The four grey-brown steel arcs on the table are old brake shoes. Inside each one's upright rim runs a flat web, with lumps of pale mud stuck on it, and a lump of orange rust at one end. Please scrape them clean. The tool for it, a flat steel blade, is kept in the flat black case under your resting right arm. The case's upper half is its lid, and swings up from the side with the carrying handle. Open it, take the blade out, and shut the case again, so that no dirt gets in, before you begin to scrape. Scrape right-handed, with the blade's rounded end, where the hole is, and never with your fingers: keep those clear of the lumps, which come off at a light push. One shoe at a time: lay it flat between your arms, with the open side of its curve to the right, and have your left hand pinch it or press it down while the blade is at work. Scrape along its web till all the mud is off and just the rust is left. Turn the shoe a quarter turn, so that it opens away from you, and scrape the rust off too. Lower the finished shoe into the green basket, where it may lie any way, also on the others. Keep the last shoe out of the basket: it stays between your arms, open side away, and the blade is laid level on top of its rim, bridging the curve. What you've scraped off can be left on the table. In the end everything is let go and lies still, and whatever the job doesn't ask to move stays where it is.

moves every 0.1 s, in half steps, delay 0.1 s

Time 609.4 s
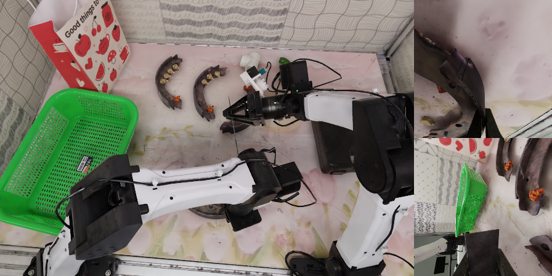C563 R506652343405530504530592524026 L507672281488599495535500407005

R617476503491554491490 L453370488494480517496
R619472507495556490490 L460346500501464508496
R621476509495558490490 L455334514506442495496
R621484507493558489490 L444324521509426489496
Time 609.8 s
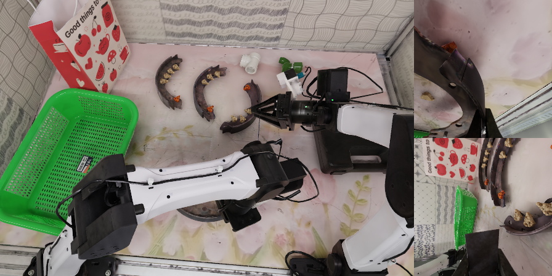C563 R526650343411535528539591510026 L503664280481598490545499410005

R621488505491558489490 L415322536510422483496
R623488505493558489490 L394328544512426481496
R623488505493558489490 L360362549509438489496
R623488503493556489490 L334400550502448500496
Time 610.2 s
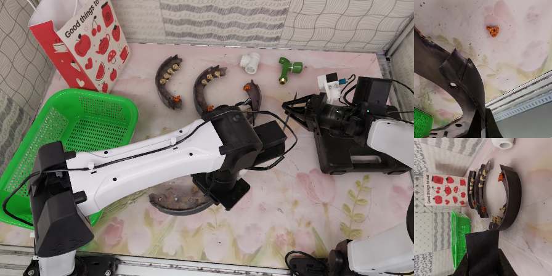C563 R546648344425541552545589493026 L494647287492599489574498433005

R605486502495548490490 L322434551499456506496
R588488498495540492490 L320450553497460506496
R547496492496524496490 L324452553500464500496
R519500490498512498490 L326448554504466498496
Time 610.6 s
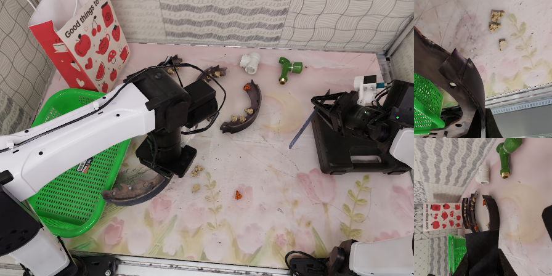C563 R562645346442545568546587482026 L467643298492598483591500460005

R501504488 L326448552508468495496
R499502490 L328452550508468497496
R499498492 L330458552508470499496
R499496492 L334462556510470501496
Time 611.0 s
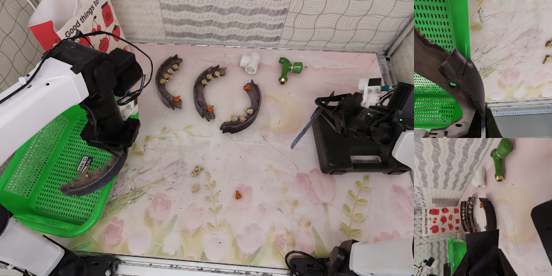C563 R564646345444546569545587479026 L440642310499598481599499487005

R499496492 L355484556514474501496
R499496494 L373502560518480502496
L409538557518488502496
L434566548516496502496
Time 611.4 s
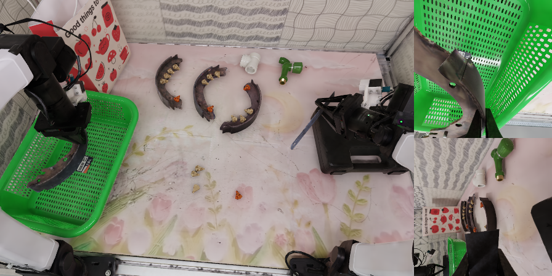C563 R564645345444546569546587479026 L415645319503599484599499510005

L463582530510502503496
L476580522510504503496
L486566519510506503496
L488556517510504503496
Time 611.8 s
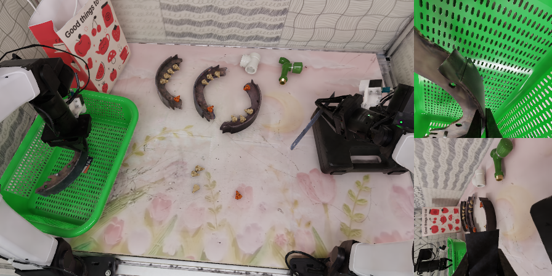C563 R564645344445546569546587479026 L410663320504599483599499514005

L491538509506506503496
L492526501502506504496
L490508503502506504496
L490506503502506504496
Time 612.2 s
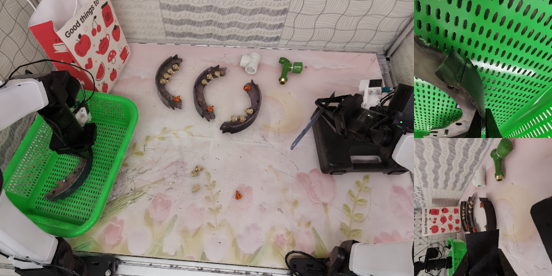C563 R564645344445546569546587479026 L410670320504598483599498514005

L490506503502506504496
L490506503502506504496
L490506503502506504496
L490506503502506504496
L490506503502506504496
L490506503502506504496
L492506499500506504516
L491504493498506502516
L493478485494506503513
L492450481492506503500
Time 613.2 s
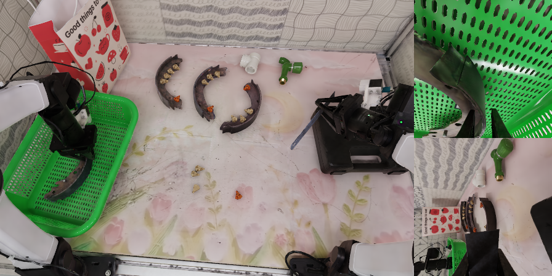C563 R564645344445546569546587479026 L410671319504598482599499514019

L494406478490504503500
L495368492
L504350520512500499500
L515352529520498498500
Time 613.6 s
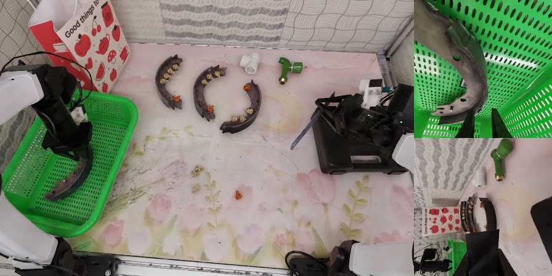C563 R564645344445546569546587479026 L410661316503597476599500514019

L557390547529496493500
L596424563537494489500
L642454575543496482500
L661466591550494479500
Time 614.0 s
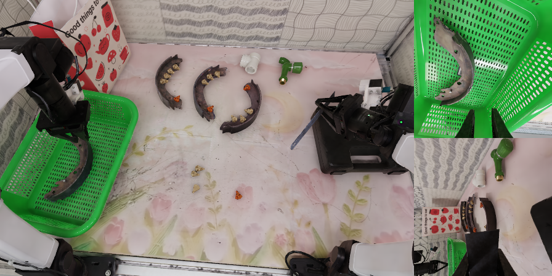C563 R564645344445546569546587479026 L418648322504599486599498515019

L668468601556494477500
L670468605558494475500
L671468607556494473500
L673468608554496473500
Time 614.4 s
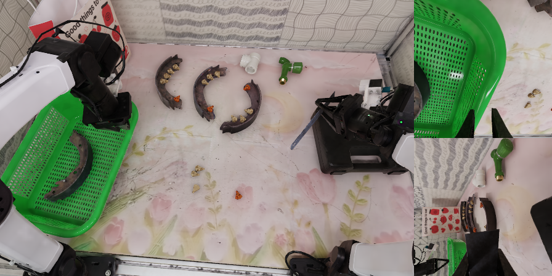C563 R564645344445546569546587479026 L439648329510599501599490512019

L677470608554496473500
L679470606554496473500
L676466604554496473500
L675460606554496473500
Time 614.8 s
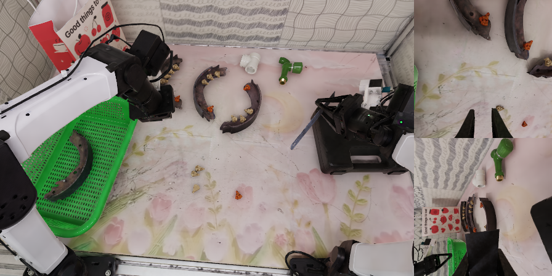C563 R564645344445546569546587479026 L468649340520596520597478508019

L675458606554498475500
L674456604554498475500
L674458596552498475505
L673460590550498475505
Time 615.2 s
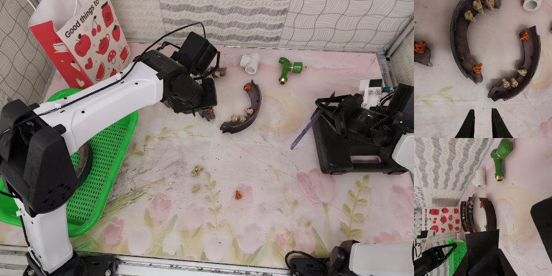C563 R564645344445546569546587479026 L494651350528589535595470502020

L658472580542500480505
L647484573535500485500
L633496566529500485500
L622502563523502486500
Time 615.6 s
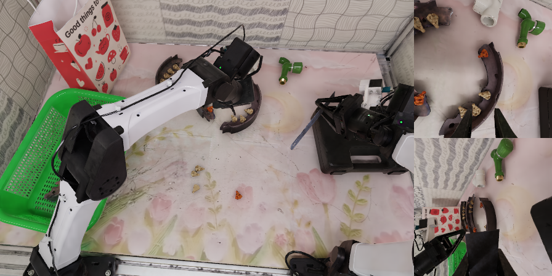C563 R564645344445546569546587479026 L515654358533583545593465497026

L580492543517500490500
L545480528513500493500
L515468513512500495500
L513454515513500493500
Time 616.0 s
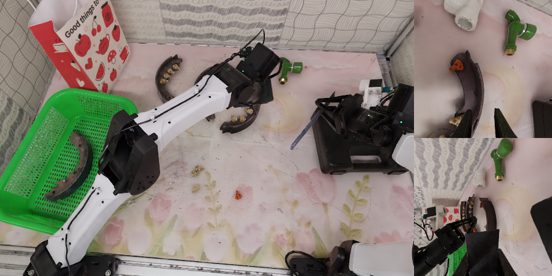C563 R564645344445546569546587479026 L528660364535580548593462495026

L518452516515500493500
L518452516515500493500
L517454514515502491500
L515468511511502493500
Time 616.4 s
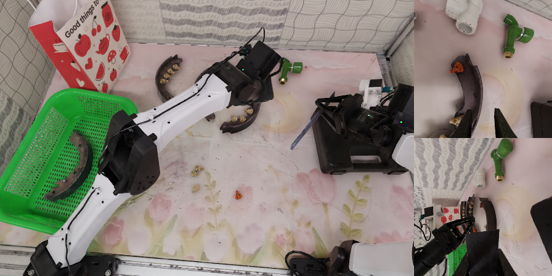C563 R564645344445546569546587479026 L529658365535579551592462495026

L511478505508502495500
L506482501506502497500
L504486502
L500488500
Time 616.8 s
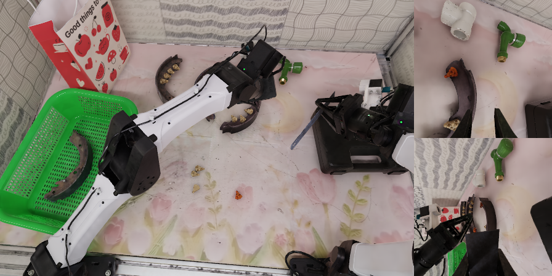C563 R564645344445546569546587479026 L530656366537576553591460494026

L498490500
L498490498
L498486500
L498488500
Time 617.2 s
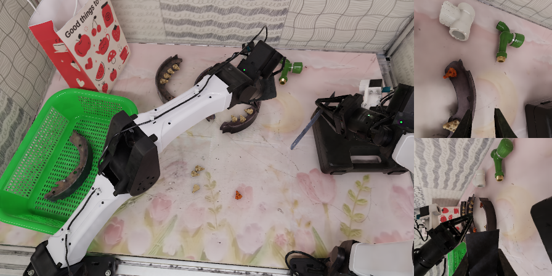C563 R564645344445546569546587479026 L530656366537576553591460493026

L498490500
hold
L498504498
L498508498
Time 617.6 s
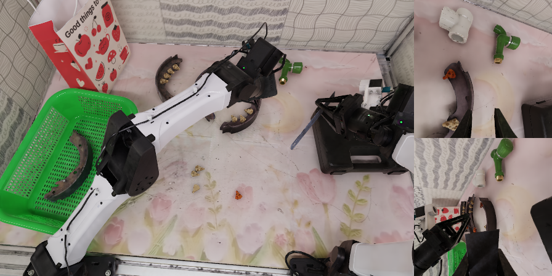C563 R564645344445546569546587479026 L530654366538575554591459493026

L498506500
L500504500
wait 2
L509526505498508500500
L517546508498512500500
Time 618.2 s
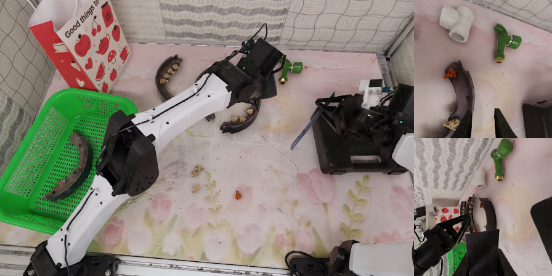C563 R564645344445546569546587479026 L530655366538575554591460493026

L519552510498514500500
L517568510496510502500
L513584509492508505500
L509590505492504505500
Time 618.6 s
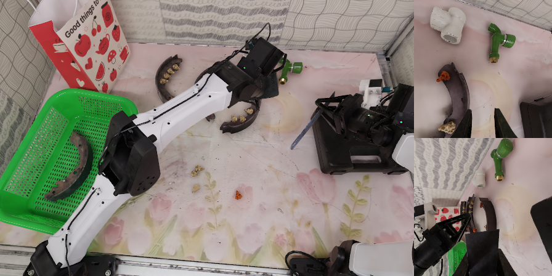C563 R564645344445546569546587479026 L532654366541574553590459488026

L504582504492504505500
L502572502492502505500
L502572502492502505500
L500580502491502507500
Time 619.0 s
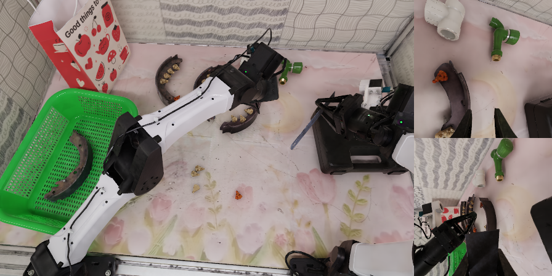C563 R564645344445546569546587479026 L533659366541575552591460487026

L500580502491502507500
L500576502490502505500
L498570500490502505500
L498560500492502505500
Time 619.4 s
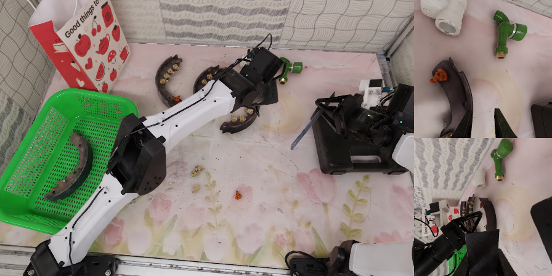C563 R564645344445546569546587479026 L534663366540576551591461487026

L496558502492500505500
L496556502492500505500
L496556502492500505500
L496556500492500505500
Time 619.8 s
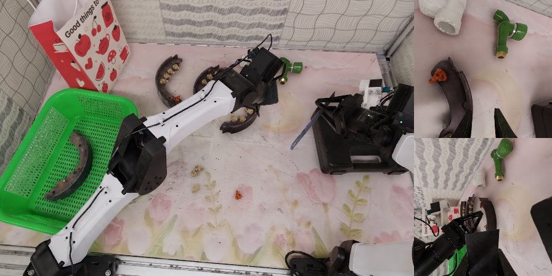C563 R564645344445546569546587479026 L534663366540576551591461487026

L494558501492500505500
L494552501492500505500
L496534500
L500514500
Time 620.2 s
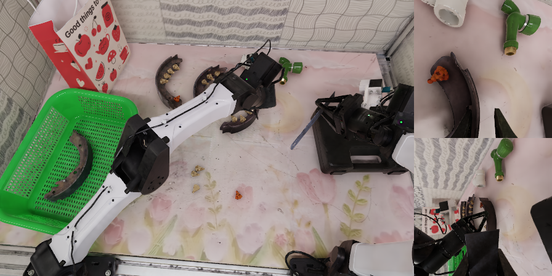C563 R564645344445546569546587479026 L533670366538579549592463488026

L502498500
L502498500
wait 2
L502498500500500500474
L502498500500500500474
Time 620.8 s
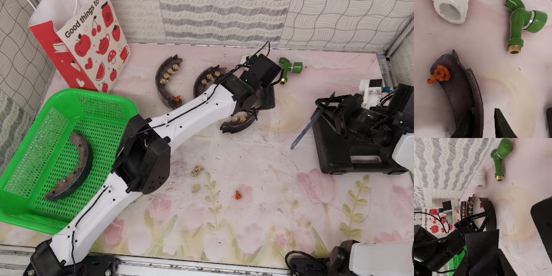C563 R564645344445546569546587479026 L533671366538579548592463489026

L504496500500500498490
L502496500500500498491
L498470496502502500491
L495442492502504500491
L491418485507514507491
L484398475510524517491
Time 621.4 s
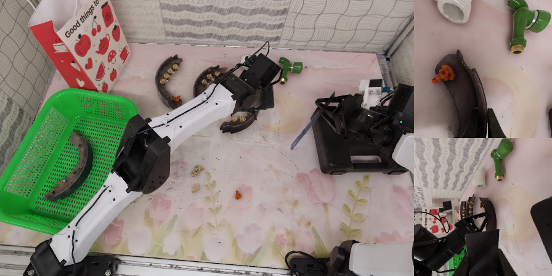C563 R564645344445546569546587479026 L532671366537580548593464489010

L476388458519546532492
L471382444526562544492
L471378426534578545494
L472368420540586542494
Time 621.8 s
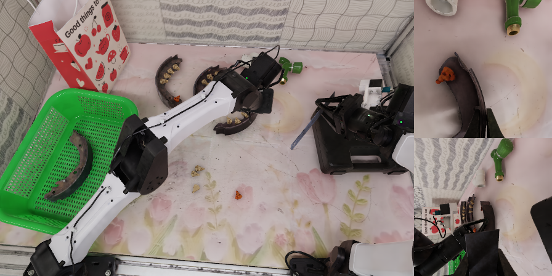C563 R564645344445546569546587479026 L529669360533585541593479469007

L470364412542594524495
L474358410541600504495
L467360401533606489495
L464362397528610479495
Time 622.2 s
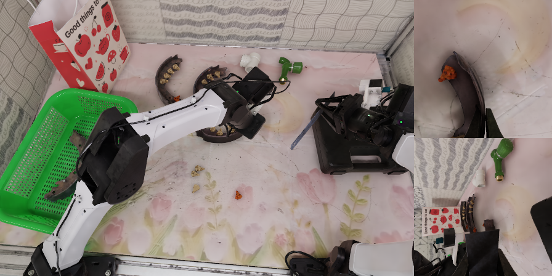C563 R564645344445546569546587479026 L520670341531591527571497430006

L457366402525612472495
L449372404525612470495
L438378413525610468495
L430384414523610466495
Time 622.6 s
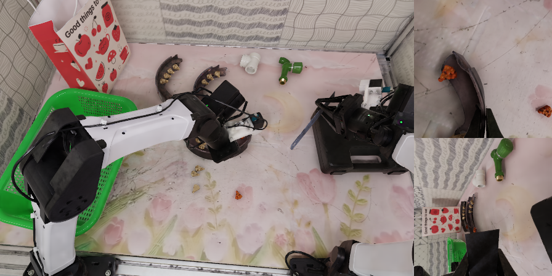C563 R564645344445546569546587479026 L507668321540592503527491404006

L426390413521612466495
L421396407519614466495
L417404405515616466495
L413412402511616467495
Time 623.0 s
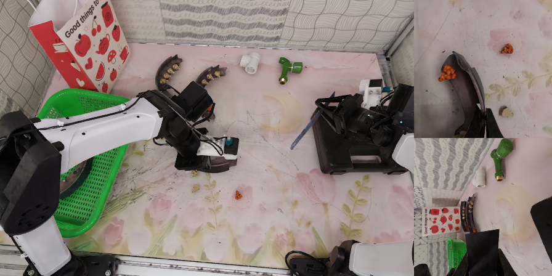C563 R564645344445546569546587479026 L491664309541590482479490403006

L411424406507612469495
L409432408505610469495
L422444421503594472495
L438456434504578474495
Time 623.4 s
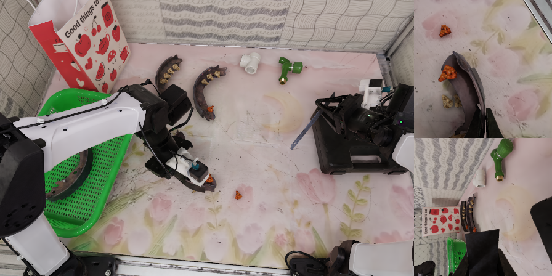C563 R564645344445546569546587479026 L476663300531588464434493425006

L468480455504546476495
L492500475506522479495
L502512484504508482495
L507520489502502484495
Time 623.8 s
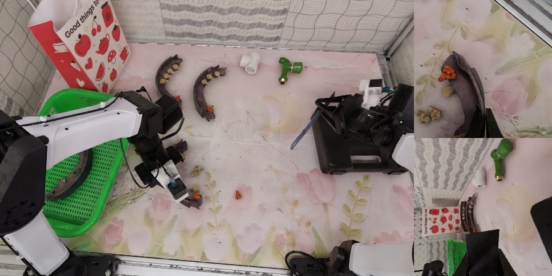C563 R564645344445546570546587479026 L470667295526587458419496442006

L505522486499502486495
L502522482493500491495
L500514482493500493495
L498512482493500495495
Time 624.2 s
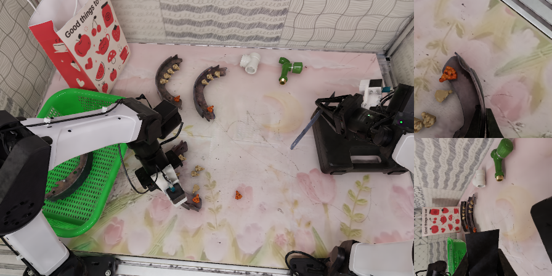C563 R564645344445546570546587479026 L470670294527587458418498443006

L498512482493500495495
L496512482494500497495
L496512480494500497495
L496512482494500497495
L496512482494500497495
L496512482494500497495
L497512484494500499519
L495514486496498500519
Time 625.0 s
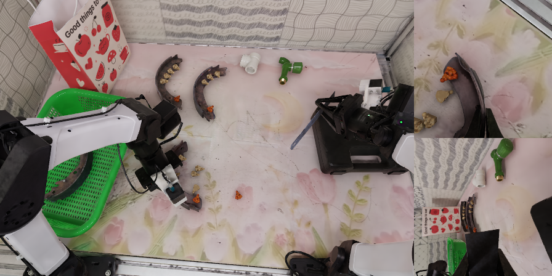C563 R564645344445546569546587479026 L470670294529586458418499443007

L491516491505496508515
L483510488508494517500
L477506492521492530500
L474504498536490539500
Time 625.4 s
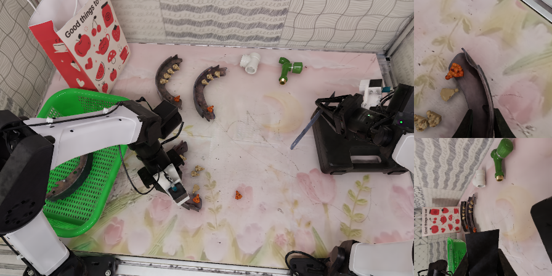C563 R564645344445546570546587479026 L471672296530588462419502441024

L474502500544490542500
L472500505546490542500
L471498507546488542500
L471494509546488540500
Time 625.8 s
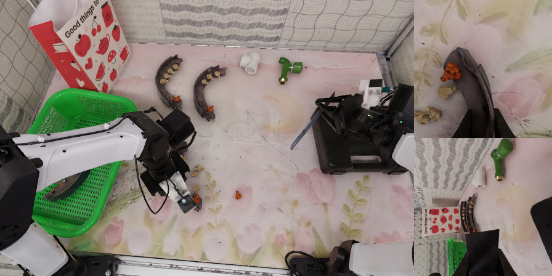C563 R564645344445546570546587479026 L471672296515597481420501441024

L471492507546488538500
L472488507546490536500
L476490502541492530500
L480490498534496525500
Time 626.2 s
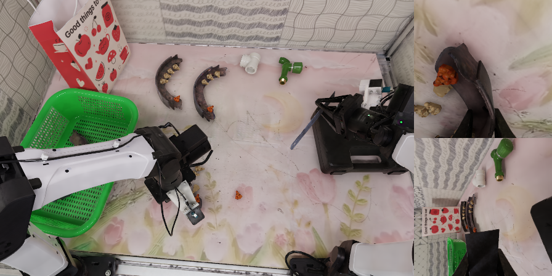C563 R564645344445546570546587479026 L471672296500600500420500440024

L481494494522496516500
L485498491511498509500
L483498490503498506500
L483498488
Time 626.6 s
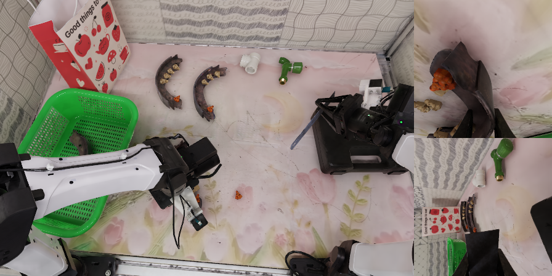C563 R564645344445546570546587479026 L471672296491599512420500439024

R511492515502508500490 L485498487
R523486528506518497490 L485498487
R500474526519550506490 L485498487500500504476
R476464518532578515490 L485498489500500504476
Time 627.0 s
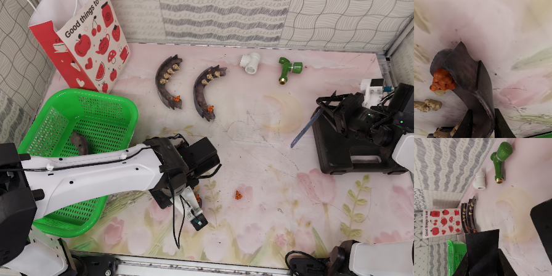C563 R565645346448545572545587478026 L470672296491599512421500439018

R439470490536594525490 L489498493502500502489
R437458488543604528490 L489498495500500502495
R442462481543606530490 L487486493498504504495
R445472473539608533490 L487476493499508506495
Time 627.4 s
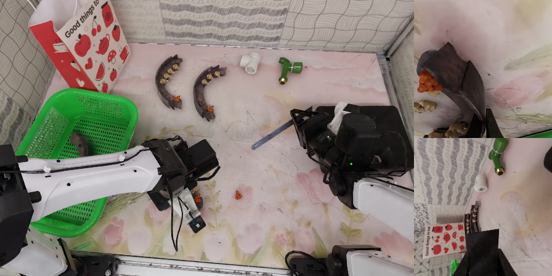C563 R546649339468538587534590473026 L470672295490599512420499440006

R428492464535598527490 L487462509500526502495
R403516453526586524490 L488448523502542500495
R403526467520564516490 L489464535504544498495
R411518494517546512490 L498480546507540491495
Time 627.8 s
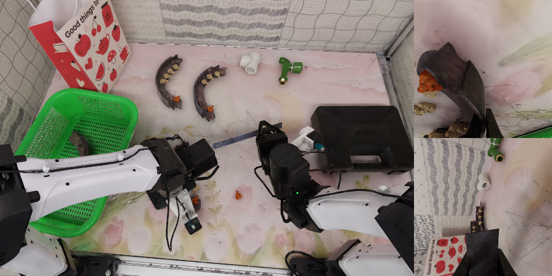C563 R525654332489531595523593472026 L468672296489599511415496447006

R452504529517534512490 L501498534507524491495
R484506546511526507490 L502512524507512493495
R503504532508518503490 L508506519507506493495
R510502519506514501490 L508504521508506495495
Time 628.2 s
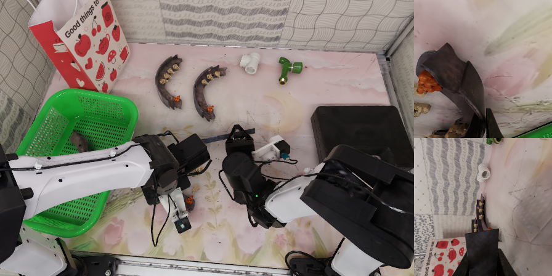C563 R512658334497526596518595475026 L466672297490599510411496455006

R513498509504512502490 L508504521508506495495
R515498509504512502490 L508504521508506495495
R515500507504512500490 L508504521508506495495
R515500507504512500490 L508504521508506495495
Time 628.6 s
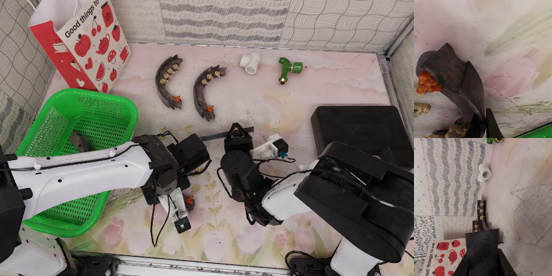C563 R512658335498525597517595475026 L466672297490599510411496455006

R511500507502510500490 L508504521508506495495
R507500505502506500490 L508504521508506495495
R504498504 L508504521508506495495
L508504521508506495495
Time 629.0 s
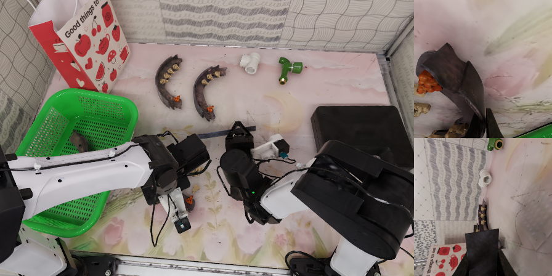C563 R513657336502524597516596476026 L466672297490599510411496455006

L508504521508506495495
L508504521508506495495
L508504521508506495495
R482500500500488500490 L508504521508506495495
R466498501502476502490 L508504521508506495495
R472504499502482502490 L508504521508506495495
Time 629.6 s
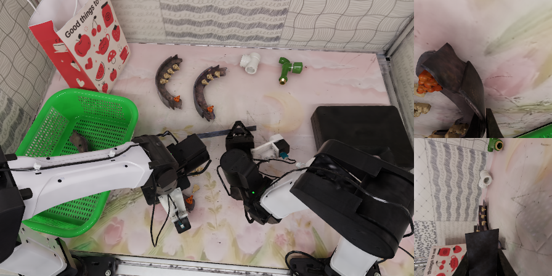C563 R513657336501523597516596477026 L466672297490599511411496455006

R484510498502494504490 L508504521508506495495
R489528493502502502490 L508504521508506495495
R491540491500506502490 L508504521508506495495
R487544489500506502490 L508504521508506495495
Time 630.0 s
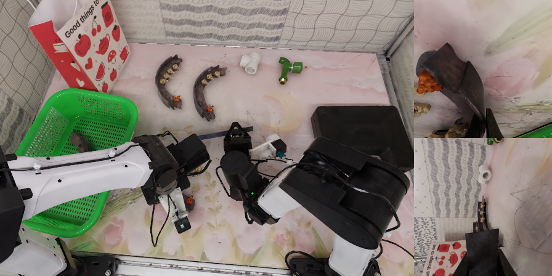C563 R512661336499523597516596477026 L466672297490599511411496455006

R483536490500504502490 L508504521508506495495
R481518492502498504490 L508504521508506495495
R479508494500492500490 L508504521508506495495
R469504495500480498490 L508504521508506495495
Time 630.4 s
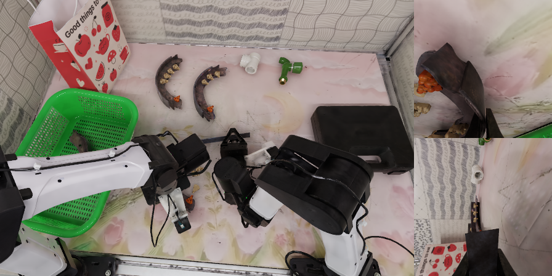C563 R511666335502523597515596477026 L466672297490599511411496455006

R456504498500468496490 L508504521508506495495
R448506501500460496490 L508504521508506495495
R448508501498458496490 L508504521508506495495
R448510503497460494490 L508504521508506495495
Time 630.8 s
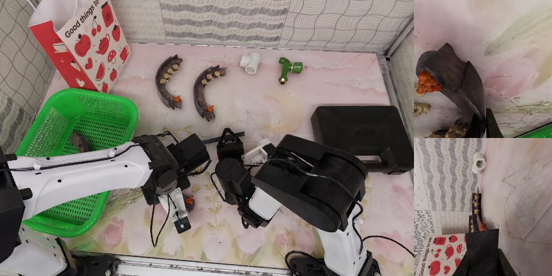C563 R506666336492522597516596479026 L466672297490599511411496455006

R448510501497462494490 L508504521508506495495
R442510499497460494490 L508504521508506495495
R440510498497458492490 L508504521508506495495
R437510496497452492490 L508504521508506495495
